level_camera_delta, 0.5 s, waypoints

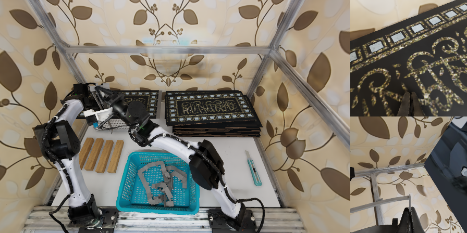R -284 347 416, -74 -46 49, 37 -89 -26, 1. L -412 643 637, 38 67 64, 87 -1 -50, 0. Camera 798, 0 77 64, 100 1 0

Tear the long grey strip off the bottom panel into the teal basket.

R520460494507502514499 L494511498497498501500
